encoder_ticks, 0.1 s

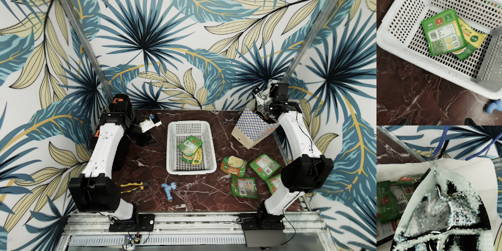R joints -3 100 104 -44 15 -46, 490 -373 307, 71 -29 -64, 30 -69 65, 45. L joints 1 88 88 -72 33 58, 327 219 249, 27 -53 -80, -89 -46 1, 51. Camera -103 64 880, 62 -2 -78, -1 -100 2
2012,3186,3229,1551,2218,1527,45,2060,3044,3054,1233,2427,2704,51

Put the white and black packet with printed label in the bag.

1997,3216,3222,1561,2186,1524,11,2060,3044,3054,1233,2427,2704,50
